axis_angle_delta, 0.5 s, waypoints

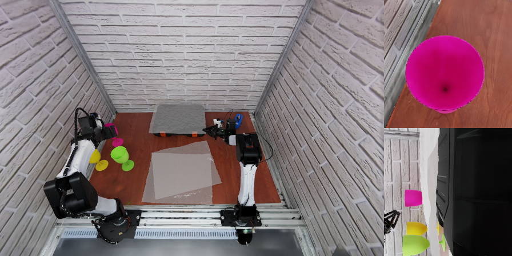R 509 -144 89, 32 93 -16, -2 -17 -99, 2. L 394 444 206, 69 24 -68, 33 -94 0, 94. Camera -123 -50 891, 63 -1 -78, 0 -100 1

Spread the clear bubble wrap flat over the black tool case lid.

right position: 0.1 -0.2 0.3; rotation: -0.36 -0.52 -0.78 0.6; gripper: 2.5
left position: 2.1 0.9 -1.7; rotation: -0.56 0.78 0.30 0.4
